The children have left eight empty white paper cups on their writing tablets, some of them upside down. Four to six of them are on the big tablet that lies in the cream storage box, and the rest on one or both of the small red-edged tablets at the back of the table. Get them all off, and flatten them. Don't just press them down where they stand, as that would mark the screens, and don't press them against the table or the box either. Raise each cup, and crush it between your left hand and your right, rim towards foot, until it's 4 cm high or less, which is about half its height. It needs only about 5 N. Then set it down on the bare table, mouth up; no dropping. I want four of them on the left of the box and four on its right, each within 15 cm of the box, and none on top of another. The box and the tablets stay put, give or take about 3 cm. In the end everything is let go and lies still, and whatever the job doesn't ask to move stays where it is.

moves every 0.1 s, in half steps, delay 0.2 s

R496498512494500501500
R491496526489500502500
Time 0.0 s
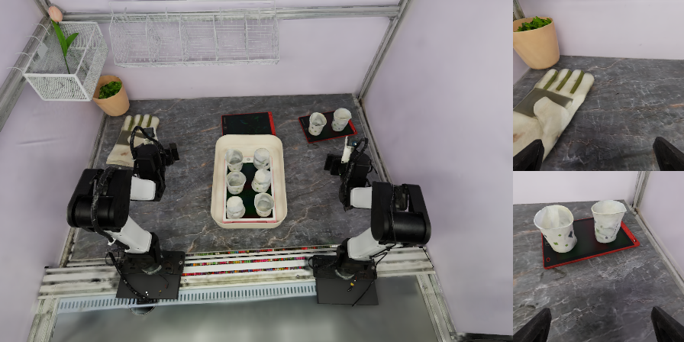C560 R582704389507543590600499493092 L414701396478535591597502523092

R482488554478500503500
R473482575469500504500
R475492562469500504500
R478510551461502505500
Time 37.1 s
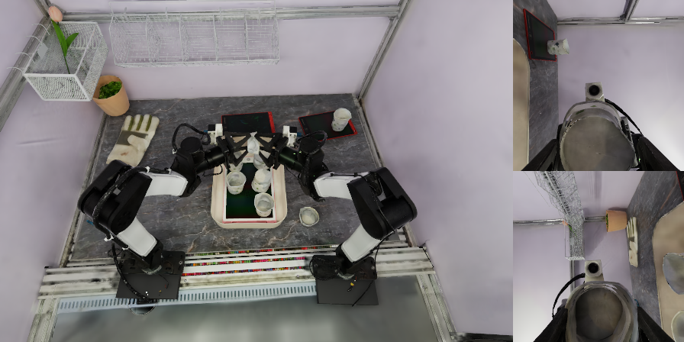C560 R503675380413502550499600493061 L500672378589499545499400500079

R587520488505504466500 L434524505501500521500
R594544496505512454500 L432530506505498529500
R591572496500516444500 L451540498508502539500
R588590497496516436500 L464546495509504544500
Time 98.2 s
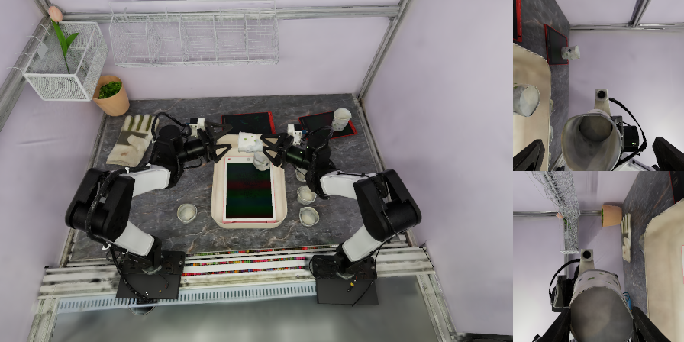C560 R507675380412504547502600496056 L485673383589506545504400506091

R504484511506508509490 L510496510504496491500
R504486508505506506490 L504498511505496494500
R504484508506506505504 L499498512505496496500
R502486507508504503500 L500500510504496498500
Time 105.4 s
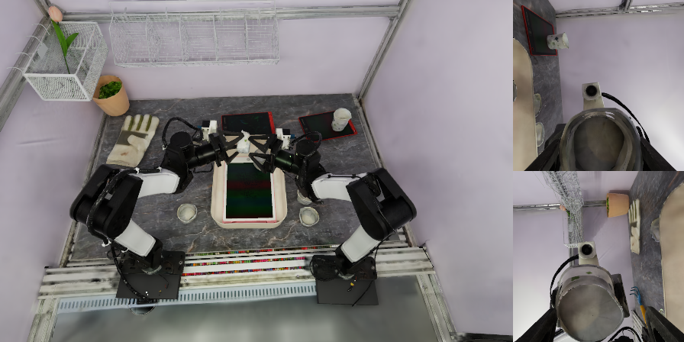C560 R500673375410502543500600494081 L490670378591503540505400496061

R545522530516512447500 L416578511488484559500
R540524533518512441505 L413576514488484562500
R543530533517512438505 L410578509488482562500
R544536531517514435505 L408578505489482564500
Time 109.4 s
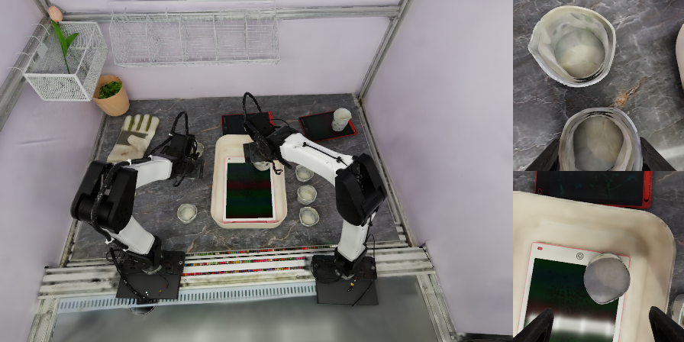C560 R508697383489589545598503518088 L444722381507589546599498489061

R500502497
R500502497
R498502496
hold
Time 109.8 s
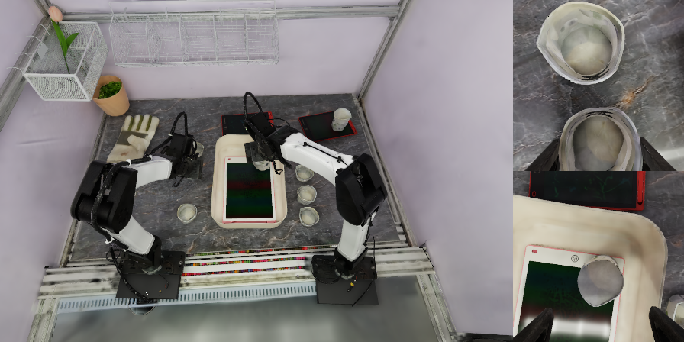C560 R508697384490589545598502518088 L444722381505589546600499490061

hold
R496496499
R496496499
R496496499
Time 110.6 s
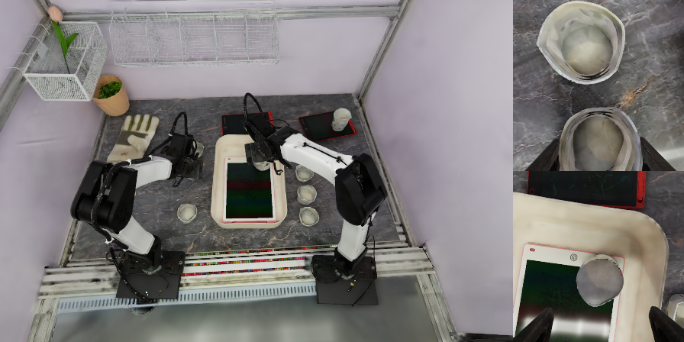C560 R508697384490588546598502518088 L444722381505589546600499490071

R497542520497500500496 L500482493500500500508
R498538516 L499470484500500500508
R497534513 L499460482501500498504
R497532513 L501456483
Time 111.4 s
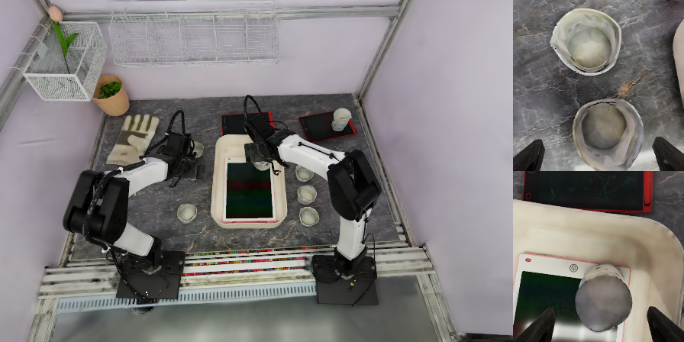C560 R507703388489588547598504517085 L443717377505589546600499491091

R502526507 L504470491
R502528507 L503470492
R502526504 L505474496
R502524504 L506478502
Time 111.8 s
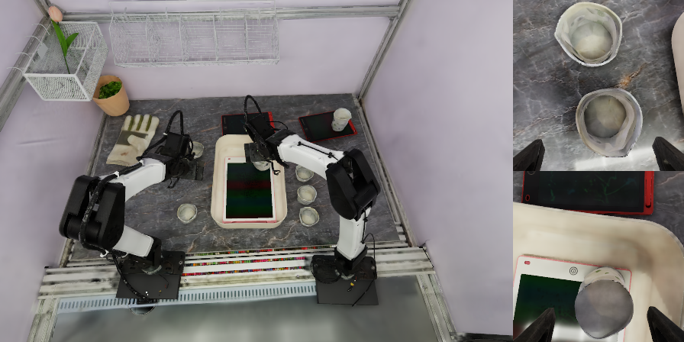C560 R507704388488588547598504517085 L442715375505589544600499491091

R503520502 L506480505
R503520502 L508480506
R504520501 L507480508
R504520501 L507480508
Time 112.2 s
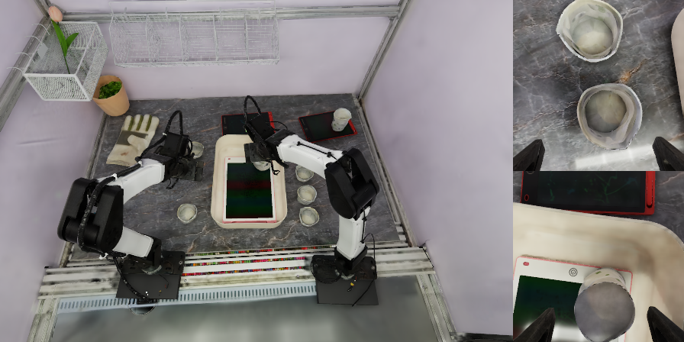C560 R507705389488588547598504517085 L442715374505590544600499491091

R503518500 L507480508
R500510500 L507484508
R500504500 L505492504
hold
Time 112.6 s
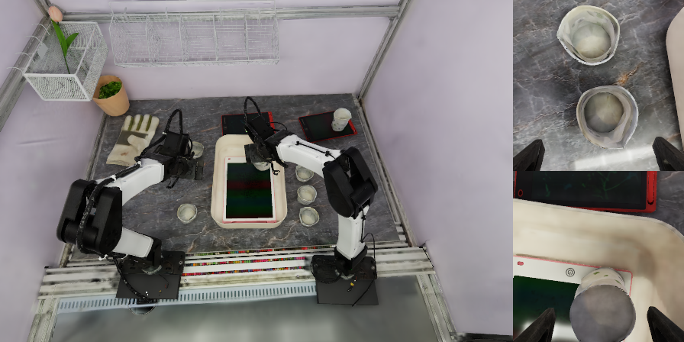C560 R507707389489589545598503518085 L443712375506589546600498491091

hold
hold
hold
R500498500500500500464
R500498500500500500464
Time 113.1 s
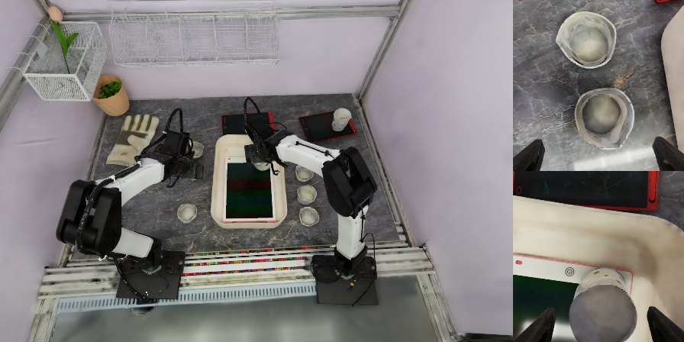C560 R507707389489589545598503518085 L443712375506589546600498491091

R500498500500500500482
R500498500500502500494
R500498500500500500494
R500498500500500500494
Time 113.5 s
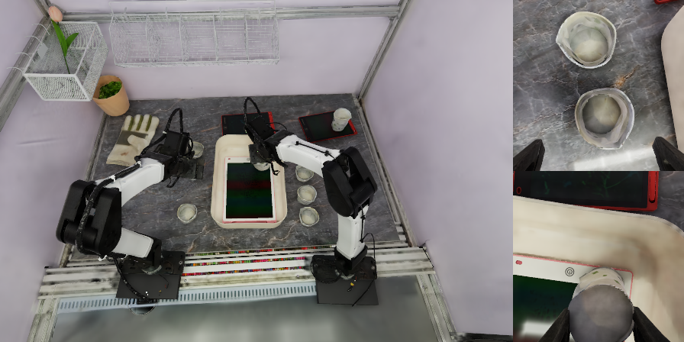C560 R507707389489589545598503518056 L443712375506589546600498491091

R500482500500502500504 L500488500500500497500
R500466500500502503500 L502476501499500492500
R499426502500502510500 L506444502499500479500
R496388502499502517500 L515418504498500466500
R497360500500504530500 L520412503497498458500
R499348494500504540500 L530420497494500452500
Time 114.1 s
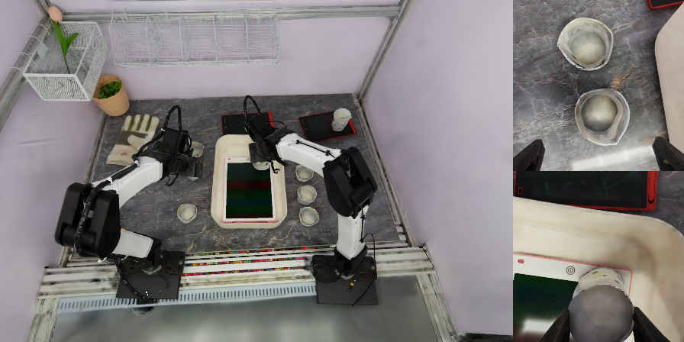C560 R507703389488589543598504518056 L443705376511588547599492491091

R499374484498506546500 L539450492489502449500
R499408479495506549500 L544468491487502447500
R494444475493504552500 L552476494488502446500
R491466476493504555500 L554472501492502444500
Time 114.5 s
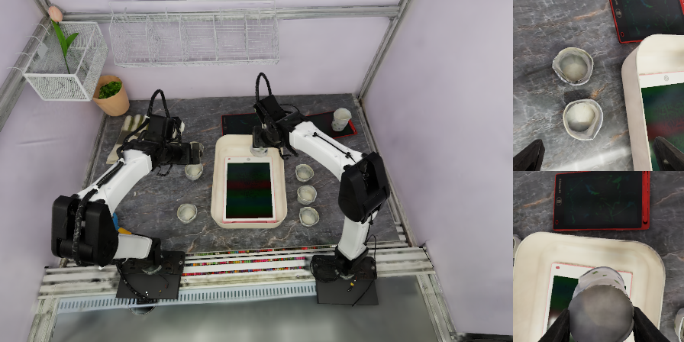C560 R507684391472585545596524515056 L447694378529584547595470494091

R487472480496504558500 L554468508495502444500
R481462488501504561500 L553466516498500443500
R476450492504504564500 L555468517498500443500
R475442496506504565500 L555472514498500443500
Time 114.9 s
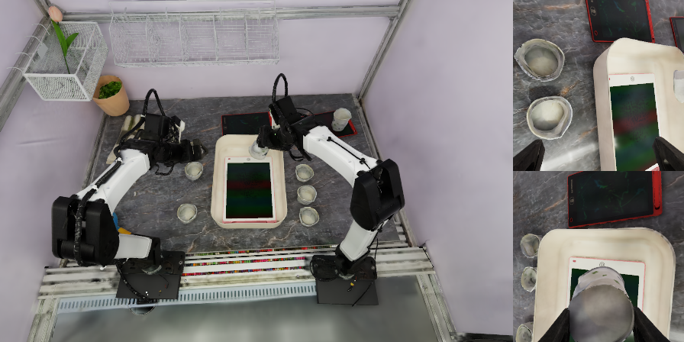C560 R510686387456580541589545508056 L454690378548576544585448496091

R475440496507504566500 L553480513495500444500
R478440496507504566500 L552480512495500444500
R479440494507504566500 L549476515496502442500
R478436496507502566500 L549472515498502443500
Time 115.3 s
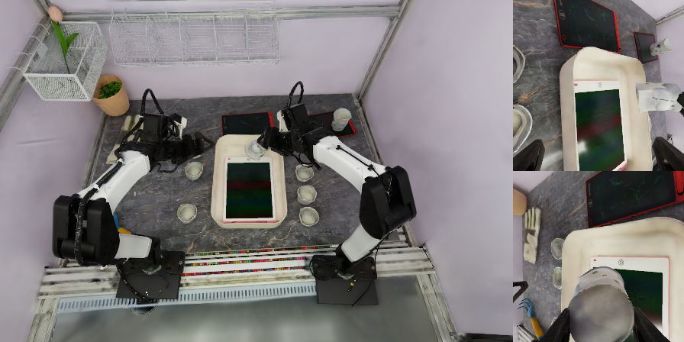C560 R509685385439567542574567502056 L462686380564562545570428499091

R478432496509502567500 L551470516498502443500
R481430495509502567500 L551468516501502443500
R482428494510502566500 L552464514501502443500
R484426495510504566500 L552462512502504444500
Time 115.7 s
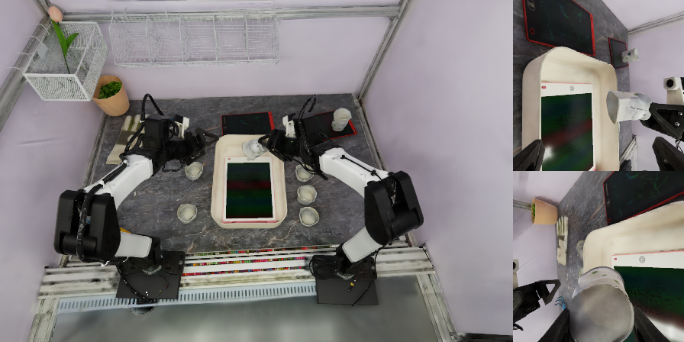C560 R509684384424547544551586496056 L469683382578543546547412504091

R486422495512504567500 L553456513504504442500
R489422494512504567500 L552456512505502444500
R491424496514502558500 L550460508505502451500
R491430498514502551500 L545462504507502458500
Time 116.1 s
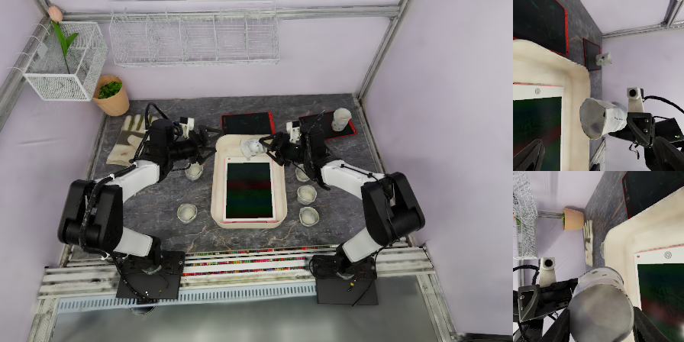C560 R509682383417529547529596493056 L476680384585526547526404506091

R492442497512500540500 L535464504508502466500
R495454496510500533500 L526472502508500473500
R496460495509500524500 L518480503507498480500
R496466495507498520500 L514488501507498485500
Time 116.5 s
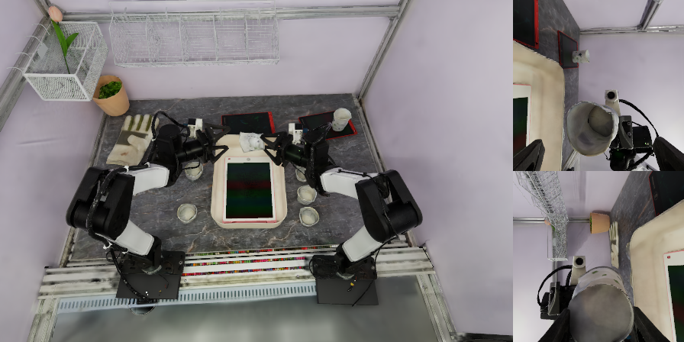C560 R508677383414511550510599495056 L483676385588511546509401506091

R498472493507498518500 L514496501504500488500
R498478493505498516500 L514502498503500490500
R499482492505498514500 L515504497503500490500
R498482493506498512500 L510504497503500492500
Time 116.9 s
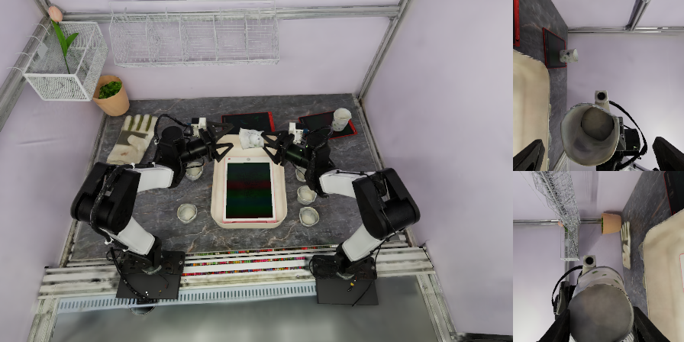C560 R508675383414504551502600495056 L486674385589505546503400505091

R498482493506498509500 L504504498504498495500
R498484493505498506500 L498506499
R498486493506498505500 L498508496
R498488493505498504500 L498510496
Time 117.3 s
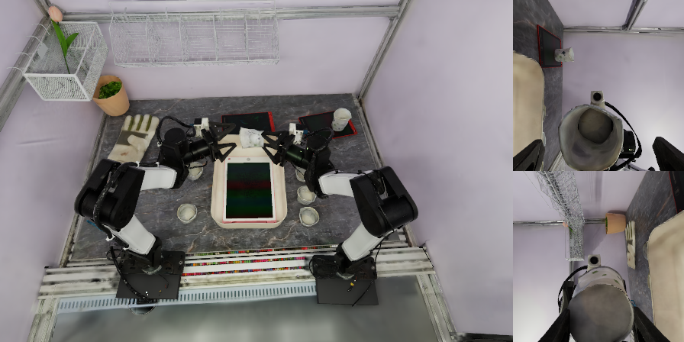C560 R508674383414502551499600495056 L487674385588502547500400505091

R498490493 L499510494
R498492496 L500508497
R498494496 L500506497
R500496497
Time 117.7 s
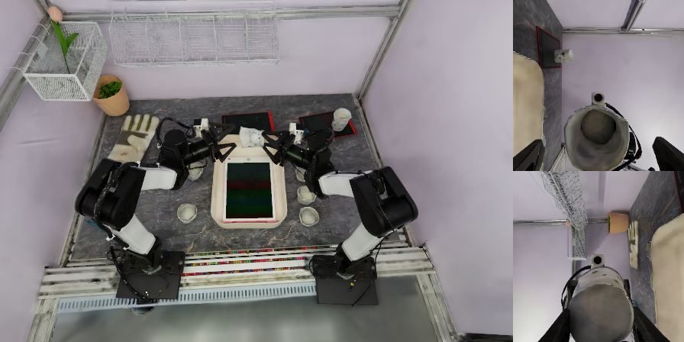C560 R508673382414499551498600497056 L487674385588501547499400504091

hold
hold
hold
hold
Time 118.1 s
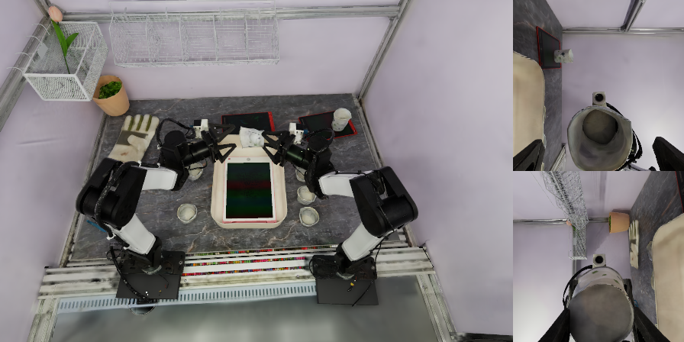C560 R508673382414499550498600497056 L487674385588501547499400503091

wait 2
L500504500
R492498497 L507504498
R488498496 L511502496
R485498493 L516500492
R480498493 L515498494
R482498494 L514498495
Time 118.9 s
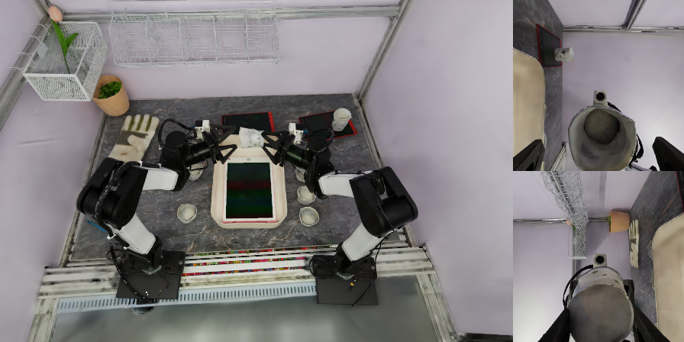C560 R507673382413499549498600497056 L489675384589501546499400504091

R487498497 L512496497
R493498502 L507496500
R498498503 L502496501
R499498504 L498496503
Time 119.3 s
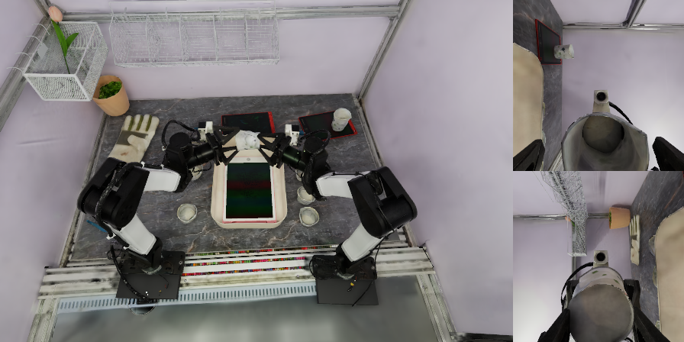C560 R504673380413499549498600497056 L491675383589501546499400504091

R499498504 L499496502
R499498504 L499496502
L499496502
hold
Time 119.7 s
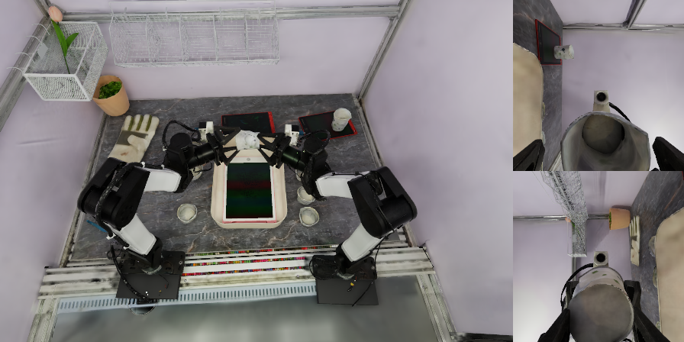C560 R504673380413499549498600497056 L491675383589502547499400504091

hold
hold
hold
hold
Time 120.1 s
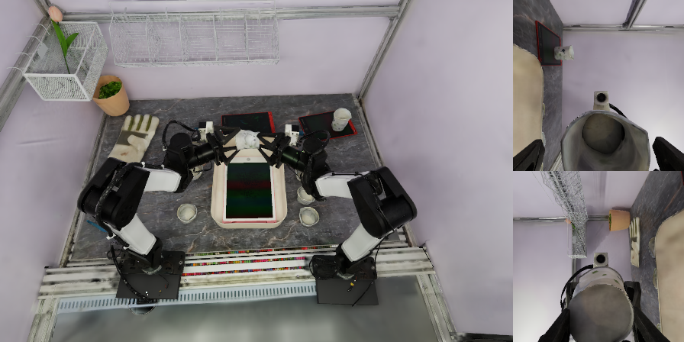C560 R504673381414499550498600497056 L491675383588502547500400504091

hold
hold
L500498500500502500466
L500496500501502498466
L500496500501502498483
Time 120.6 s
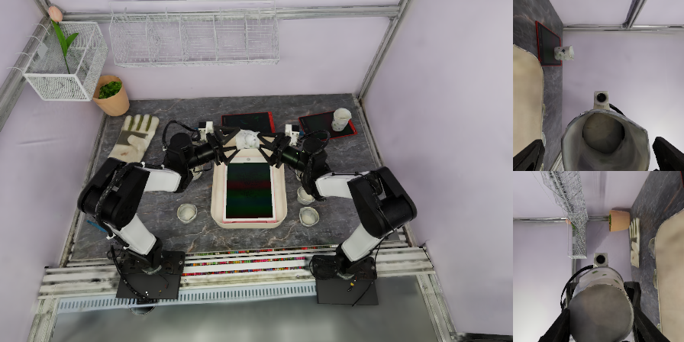C560 R504673381414499550498600497056 L491675383588502547500400504075

R500496500
R500496500
R500496500
R491496496 L511500496498502499507
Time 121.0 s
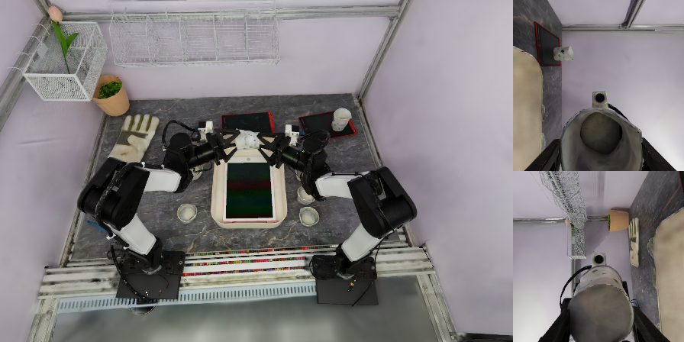C560 R504674381414500550498600496056 L491675383588501547500400503061

R483496492 L517500491
R479496491 L520500490
R476496489 L525500487
R473496487 L532500481
R468496483 L535500477498508499500
R466496479503494500500 L538500474498508499500
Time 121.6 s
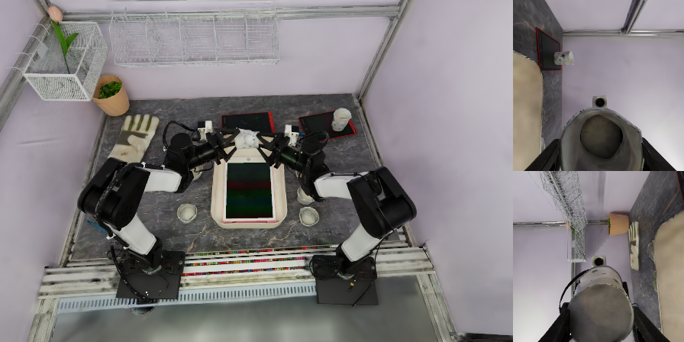C560 R503674381416500554498600497056 L491675384586501551500400503061

R469496481503492500500 L534500475498510499500
R475496483503492500500 L527500478498510499500
R479496484503490500500 L523500480498510499500
R479496484503490500500 L523500480498510499500
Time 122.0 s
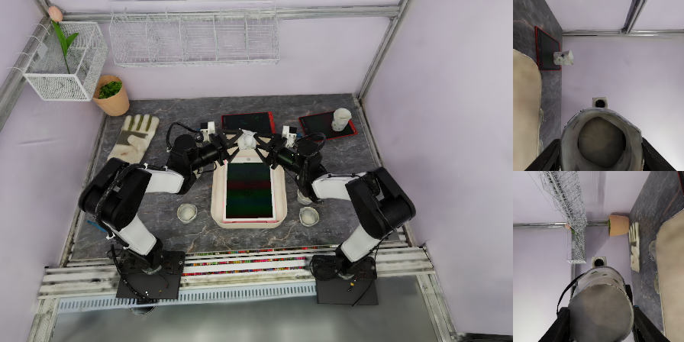C560 R502674381416500555498600497056 L493675384586501551499400503061

R479496484503490500500 L523500480498510499500
R479496484503490500500 L523500480498512499500
R481496485503490500500 L520500480498510499500
R484498488502490501500 L515502484498510499500
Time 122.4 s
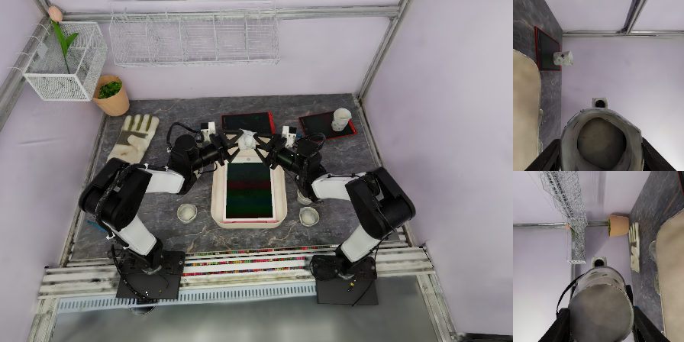C560 R501674380416500555498600497056 L494675383586501551499400503061

R487498490502492501500 L513502487497508500500
R492500491502494501500 L508504489497508500500
R493500492502494501500 L506504492497506500500
R494500495 L505504494499506502500
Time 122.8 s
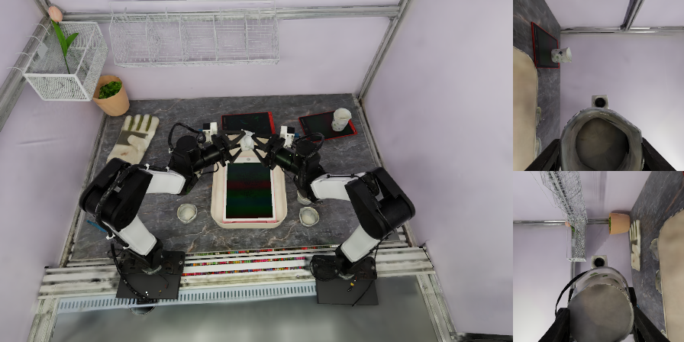C560 R500673379415500553498600498056 L495675382587500550499400502061

R495500496 L504504495
L502504497
hold
hold
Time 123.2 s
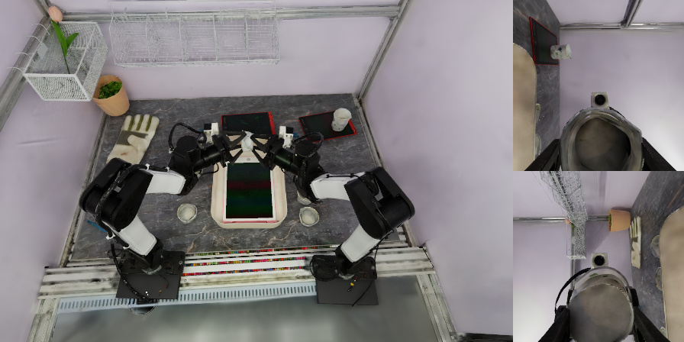C560 R499673379414499552498600498056 L496675381588500548499400502061

hold
hold
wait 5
R508500499500500500525 L486504499
R516500499500500500525 L471504498
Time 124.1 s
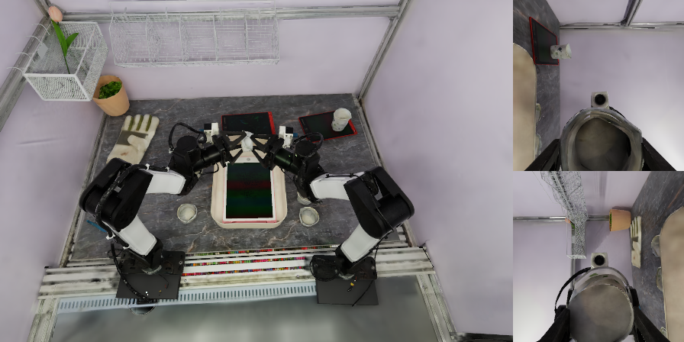C560 R499673379414499552498600498056 L496675381588500548499400502061

R545502507498502496516 L447510497499500512500
R585510530496514492500 L413512509504488521500
R609514548495520481500 L406518508509484532500
R621524559493524470500 L410526509510482540500
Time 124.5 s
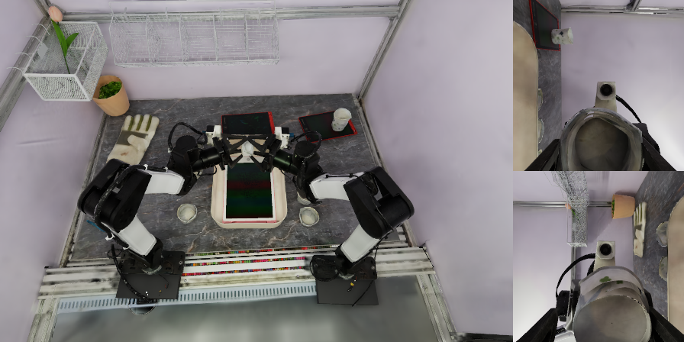C560 R498672375409497542498600501080 L494676376592504538502400506061

R600538551489522469500 L429536511508484539500
R593544553486522462500 L432548511506484545500
R596550558486522456500 L427550513508482549500
R593546556486524459500 L429538517512480544500
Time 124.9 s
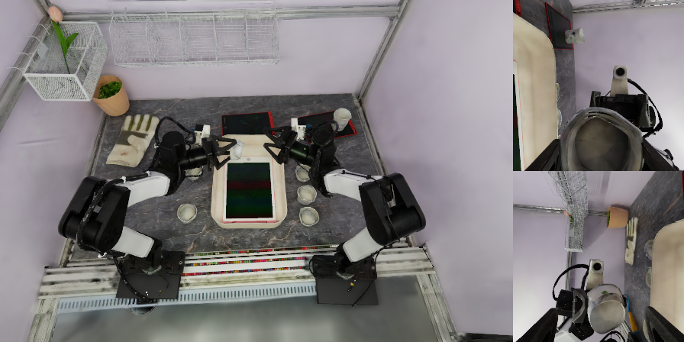C560 R511670382411505545508600505080 L486678373592516536516401503061

R600548556487524457505 L427530517515482547500
R601556552485524453505 L424534517515482549500
R598554547484524458500 L427532520515482547500
R602558550484526455500 L424534517515482549500
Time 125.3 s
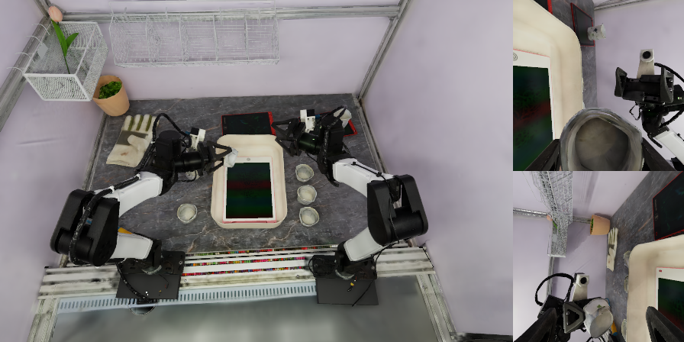C560 R520671390414519548525597506085 L481682370589531535533405501061

R606572548479524451500 L418540515516482555500
R602574545478526456500 L421536518516480552500
R609576545479526451500 L418536515517482553500
R614578545479528449500 L415538513516482558500
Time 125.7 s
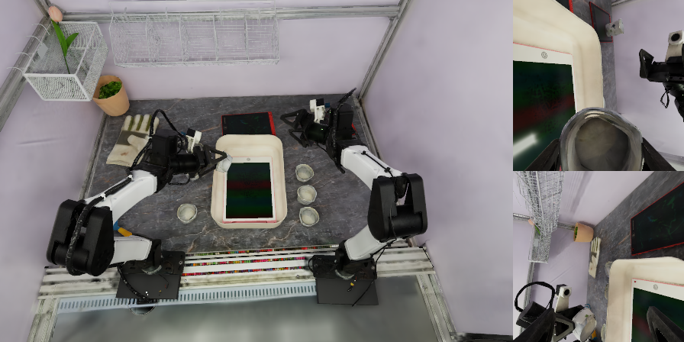C560 R529671398420531551541591509085 L476686367583544534548412497061

R611572542479528451500 L417534517516482552500
R618570540480528450500 L413534514516484555500
R622572538480528447500 L409536514516484558500
R616570533479528451500 L413532514516484555500
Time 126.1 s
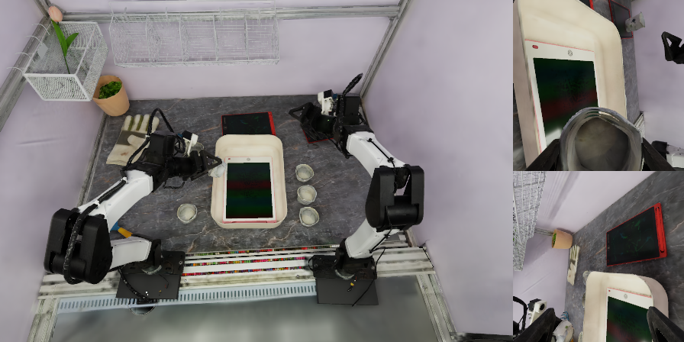C560 R537673405428544554556582508085 L470690365575556534561421494061

R621570532479528449505 L410530512516484558500
R624570532479528449505 L406532511517486561500
R618566527479526451500 L410528512516486558500
R626566526480528450500 L407530510516486558500
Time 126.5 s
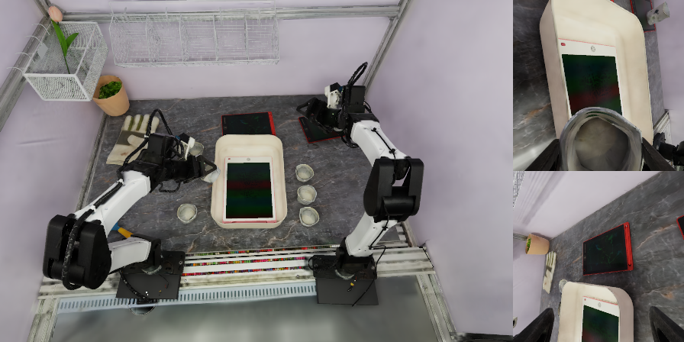C560 R547676413439555557570571507089 L464694362565568535574434491061

R630566524478528446500 L403530509517486561500
R624562522479528451500 L408526508516486558500
R630564521479528449500 L406532504514488561500
R634564519479528449500 L404538500513488563500
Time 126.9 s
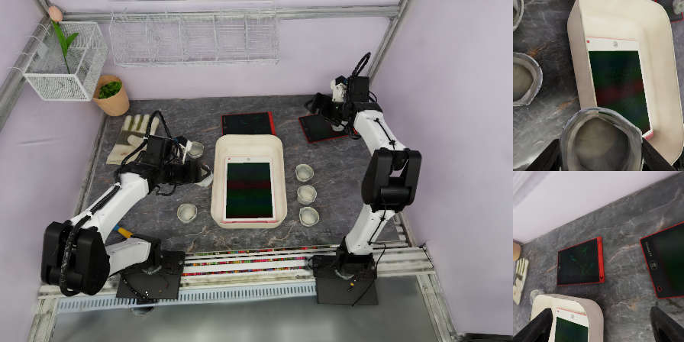C560 R556678421452564560582557505089 L458697361552576538585448487061

R627562514479528451500 L410538499511488558500
R632568515479528451500 L417550497509488560500
R633576514478528450500 L423562499508490562500
R632576512479528451500 L429564501509488560500
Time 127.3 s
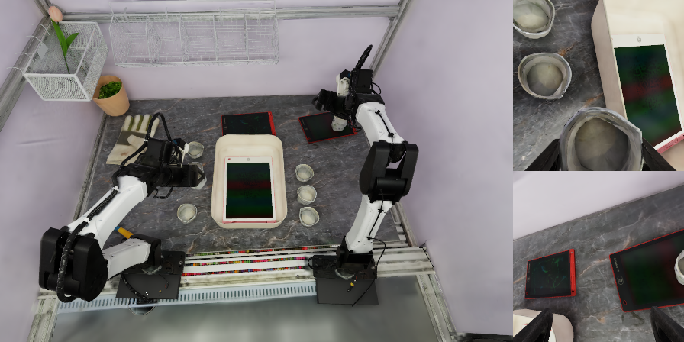C560 R565682428466571562591541502089 L453701359539583540592464485061

R628580507480528454500 L433566512512486554500
R621576499480528457500 L439560521515486547500
R612568498484526462500 L442554526515484539500
R606558496485526466500 L445542529518484536500
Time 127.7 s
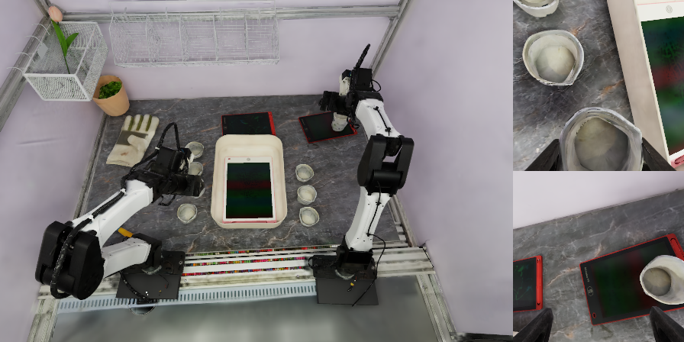C560 R574690434482577562597524499089 L451713356525589538596481482061

R602550495487526470500 L450530530519486532500
R596542493487526475500 L448520528517484528500
R590538491488526476500 L448518526515484527500
R588536490489524479500 L448518526513484525500
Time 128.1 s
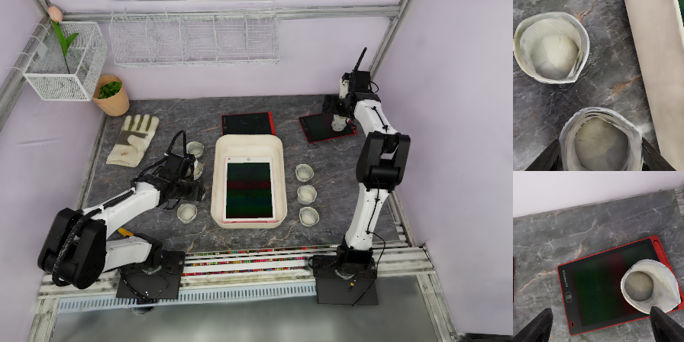C560 R578694436488578561599517499089 L451718356521590539597486480061

R587538486487524480500 L449520521512484524500
R587540486487524480500 L448522518512484524500
R587540486487526480500 L448520518510484523500
R585538484487526480500 L448518518510484523500
